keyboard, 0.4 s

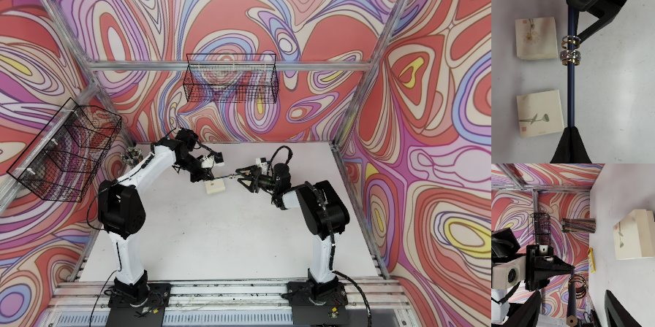R -27 722 525, -94 7 34, 8 100 0, 63. L -144 721 515, 53 84 7, 16 -2 -99, 5. Camera 878, 0 77 63, 100 0 0

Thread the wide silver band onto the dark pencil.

R> d52 r1 w4 k1 L> a3 f2 w2 q1 j1 x5
